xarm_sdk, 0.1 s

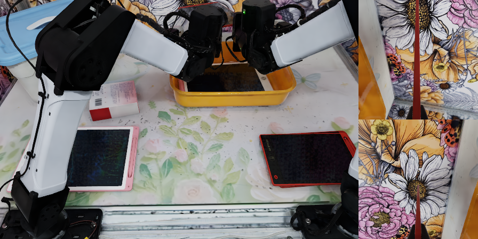R 511 -144 172, 99 -5 -16, -16 -4 -99, 5. L 486 -56 173, 96 -23 -14, 16 4 99, 5. Camera -196 42 547, 67 0 -75, -1 -100 -1
right.set_servo_cartesian([511.2, -143.9, 172.5, -99.1, -2.8, -92.2])
right.set_gripper_position(45)
left.set_servo_cartesian([485.6, -56.0, 172.7, 98.3, 4.4, 77.1])
left.set_gripper_position(44)

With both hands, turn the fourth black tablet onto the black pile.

right.set_servo_cartesian([490.3, -195.8, 176.5, -98.9, -3.3, -106.7])
right.set_gripper_position(0)
left.set_servo_cartesian([487.5, -105.3, 178.8, 98.2, 3.2, 62.1])
left.set_gripper_position(0)
